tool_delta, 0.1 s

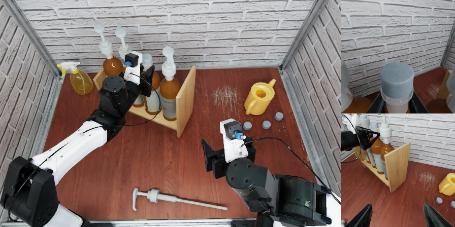R 109 547 248, -31 35 88, 94 -1 33, 70. L -95 564 521, 42 5 91, 91 0 -42, 29. Camera 892, -3 86 52, 100 3 0

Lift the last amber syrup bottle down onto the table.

R500500500500500500501 L528500480500510500471
